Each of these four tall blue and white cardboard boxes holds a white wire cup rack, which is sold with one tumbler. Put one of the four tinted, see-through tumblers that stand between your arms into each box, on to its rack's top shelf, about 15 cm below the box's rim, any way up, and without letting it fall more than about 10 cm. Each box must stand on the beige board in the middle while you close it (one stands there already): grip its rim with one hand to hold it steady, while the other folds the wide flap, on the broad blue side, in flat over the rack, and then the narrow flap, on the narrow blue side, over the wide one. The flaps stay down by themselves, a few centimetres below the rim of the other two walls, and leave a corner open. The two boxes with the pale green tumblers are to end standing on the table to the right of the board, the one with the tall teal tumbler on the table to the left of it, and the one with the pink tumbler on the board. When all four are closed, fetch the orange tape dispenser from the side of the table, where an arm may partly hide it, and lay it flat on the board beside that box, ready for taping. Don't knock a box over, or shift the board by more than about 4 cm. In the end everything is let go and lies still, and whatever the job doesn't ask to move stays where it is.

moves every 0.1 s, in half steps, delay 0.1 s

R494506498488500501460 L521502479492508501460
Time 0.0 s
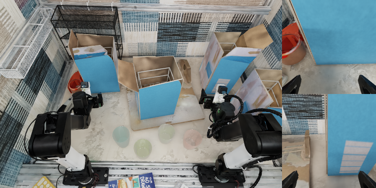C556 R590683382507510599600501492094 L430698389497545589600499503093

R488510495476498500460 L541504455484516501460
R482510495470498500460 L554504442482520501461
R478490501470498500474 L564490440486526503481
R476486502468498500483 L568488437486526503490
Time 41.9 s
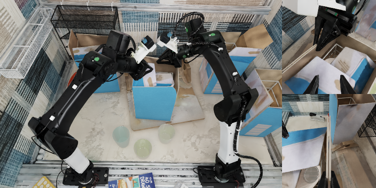C556 R517638389415552508510501599006 L507626372566560546555503417035

L468466442492486507500
L481486423492484507500
L490482402496486504500
L486474415500486500500
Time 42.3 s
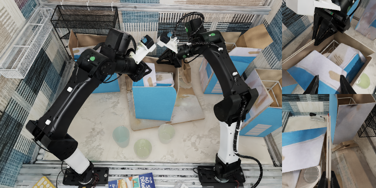C556 R517638389415552508510501599006 L507624363561565546559502419035

R500498498 L489488425500486498500
R500496498498500502495 L498508434498486498500
R498496498 L507524431496488500500
R506482498498502504495 L518524439498490498500
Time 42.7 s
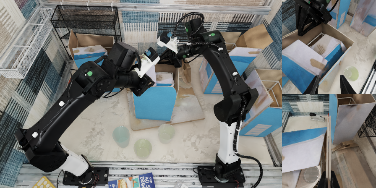C556 R517638389415552508510501599006 L509626350559567545560501420035

R514470495500504506495 L519520451502488494500
R522458493501506508495 L519522459501488492500
R522438497503512510495 L522526466501488492500
R522416501505516512495 L526528472501488492500
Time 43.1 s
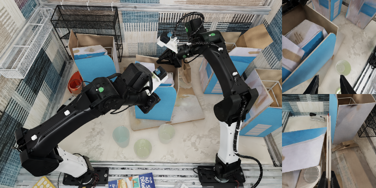C556 R517637389415552508510501599006 L514637339555572542560501420035

R520402501507516514495 L523524480503490492500
R529388512513526515495 L523528482503490492500
R538392528513532513495 L525530484503490492500
R540414531509534511495 L521518489503492490500
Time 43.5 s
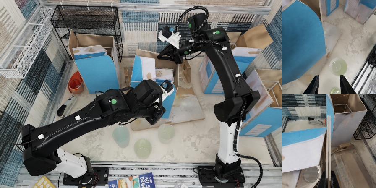C556 R517630390414549515517501598006 L519648333553574541561501421035

R555410544513542511495 L525522490501492490500
R564414554515550511495 L530530492501492492500
R557418542515542511495 L524522496502492494500
R563410546519546511495 L526532496502494496500
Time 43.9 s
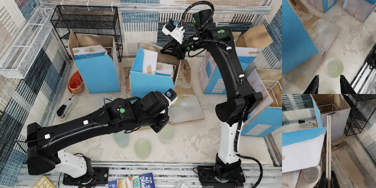C556 R522627396418550527532502595006 L523655330553574541562500421035

R565406550521552513495 L528536498502492496500
R574410559521560513495 L530544494500494498500
R580410565523564515495 L532548492500494498500
R583404573525566514495 L530542494500494498500
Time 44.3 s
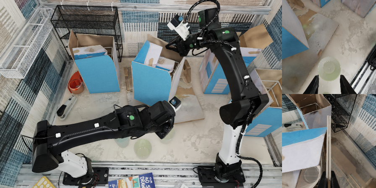C556 R528626402425551542551503586006 L527664328551576540563500422035

R583400577527568514495 L528538496500494498500
R583396577529568516495 L526532498500494498500
R585396577529570516495 L524532498500494498500
R587396578529570518495 L518530499502494498500
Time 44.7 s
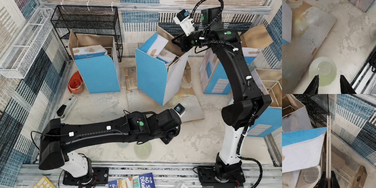C556 R536626411439552560572502570006 L531672325549578539563499422035

R590398580531572518495 L516526499502494498500
R588398586533572518495 L514520501
R586402592535572518495 L514516503502494498500
R580412595535568518495 L510512503
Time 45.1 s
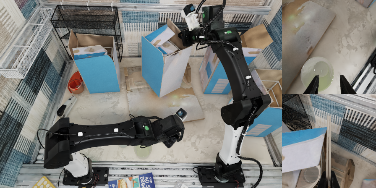C556 R545624421461551577590502545006 L534679324548579539564499423035

R576418591535564520495 L508510503502496500500
R565422578537554518495 L504508504
R557420566539546517495 L504506504
R547418549539534517495 L502504504
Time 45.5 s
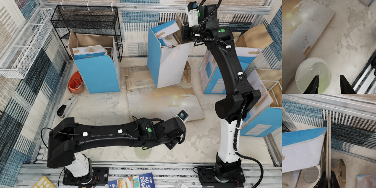C556 R551628431478551583597502524006 L535681323547579539564499423035

R537422540539526515495 L502502504
R532438530535520514495 L500502506
R531436518533518510495 L500500506502498502500
R531414510533516510495 L498500506
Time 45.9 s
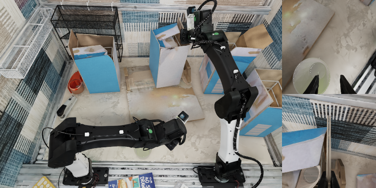C556 R552636434482553583598502520006 L535682323548579539564499423035

R531408508531514510495 L498500506
R521426511524512506495 L498496506
R517442511520510505495 L498494506
R515452511518510505495 L498494506
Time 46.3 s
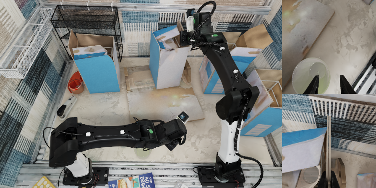C556 R552637434483553583598502519006 L535683323547579539564499423035

R515462511516510503495 L498494506
R513470511512510503495 L498494506
R513478513510510501495 L500494504
R513484513508508501495 L500494504
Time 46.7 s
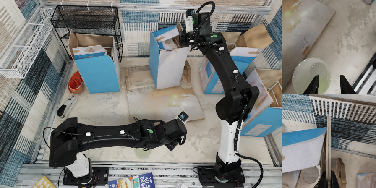C556 R551637433483553583598501519006 L535683323547579539565500424035

R513488513506508502495 L500494502
R513494513504508502495 L500496502
R511500513504508500495 L502496502
R511506513502508500495 L502496500
R511504513502508500495
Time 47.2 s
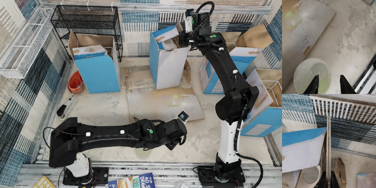C556 R551637433483553583598501519006 L535682324546579540565500424035

R511504513502508500495
R511504513502508500495
R511504513502508500495
R511504513502508500495
R511504513502508500495
R509504511502506500495
R509504511502506500495
R509504511
R509504511
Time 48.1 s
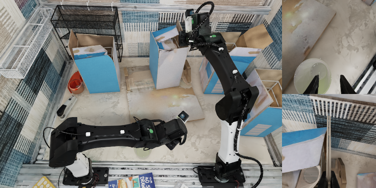C556 R551637433484553583598501519006 L535682324546579540565500424035

R509504511
R509504511
R509504511
R512488497504504500521
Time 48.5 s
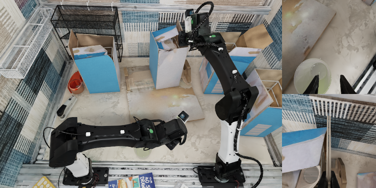C556 R551637433484553584598501518006 L535682324546579540565500424035

R515472485504504500521
R517454479506504498516
R514434471506500498500
R514416465508500497500
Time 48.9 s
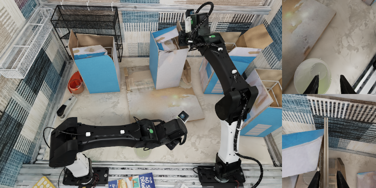C556 R551637433486553584599501516026 L535682324546579540565500424035

R513404461510500499500
R521420460506500498500
R529436458502500496500
R555450458498504496500
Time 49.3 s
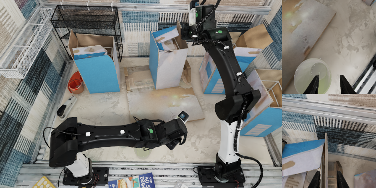C556 R552624430486547587599502515026 L535682324546579540565500424035

R577462457494506494500
R574474463494506494500
R586474462494506494500
R585474458494504494500
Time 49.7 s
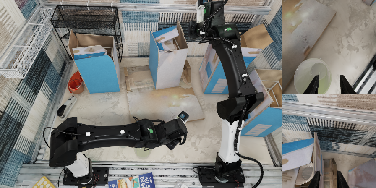C556 R560622428491549586599501510026 L535682324546579540565500424035

R595470454494504494500
R573462455
R571460453500502496500
R571460451500502496500
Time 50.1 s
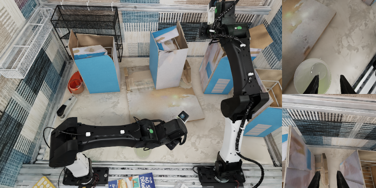C556 R574626428497556583600501503026 L535682324546579540565500424035

R583464450498502496500
R589488452492506497500
R581510457486506497500
R547506459488500499500
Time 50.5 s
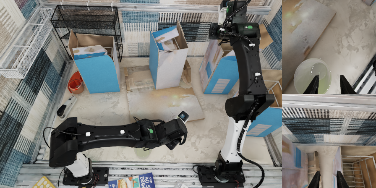C556 R586628426502559581600501497026 L535682324546579540565500424035

R522512464488496499500
R510518469488496499500
R508520471488496499500
R508498471494496498500
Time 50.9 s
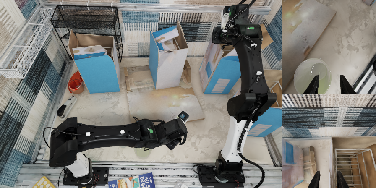C556 R590635425504566575600501494026 L535682324546579540565500424035

R508480473
R508474473
R508474473
R508474473
R508474473
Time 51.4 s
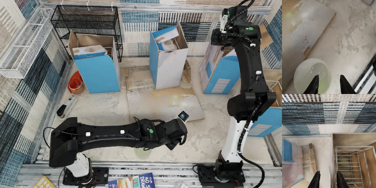C556 R590637425504567574600501494026 L535682324546579540565500424035

R506472476
R505472480
R501478484
R497488492
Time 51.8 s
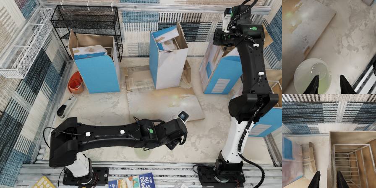C556 R591634422503567574600501495026 L535682324546579540565500424035

hold
R500510504
R500516502494500500500
R500522502492500501500
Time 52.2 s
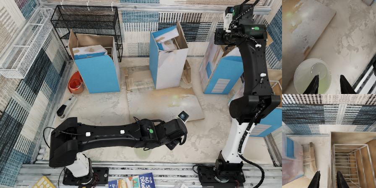C556 R591632421503566575600500496026 L535682324546579540565500424035

R500528504490500501500
R501532508490500501500
R501536510488500501500
R501534512490500501500
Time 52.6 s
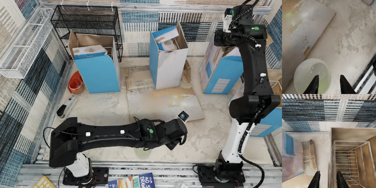C556 R591634420502569572600500497026 L535682324546579540565500424035

R503536514490502501500
R503538512490502501500
R503538512490502501500
R503540514488502501500
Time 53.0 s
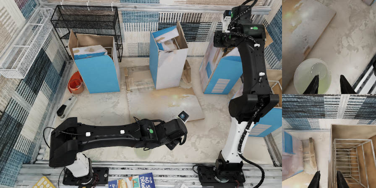C556 R591636420502571570600500497026 L535682324546579540565500424035

R503542514488502501500
R503536514490502501500
R503530510492502501500
R503522510
